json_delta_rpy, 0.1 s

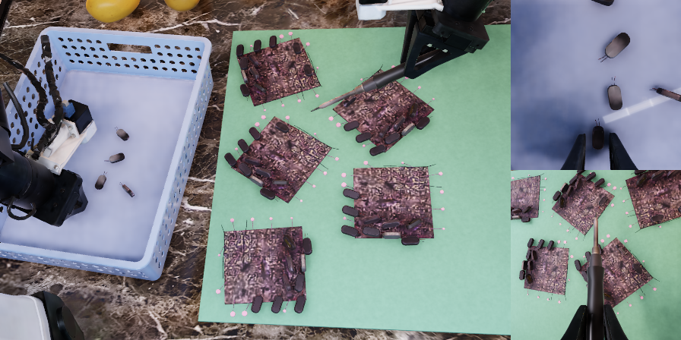R 370 -82 113, -23 47 -86, 97 10 -20, 15. L 224 360 19, 25 -10 -96, -39 -92 0, 23. Camera -121 -3 736, 48 14 -87, 7 -99 -12

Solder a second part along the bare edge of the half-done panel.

{"right": {"grip": 0.00}, "left": {"position": {"x": 0.6, "y": 0.0, "z": 0.0}, "grip": 0.22}}
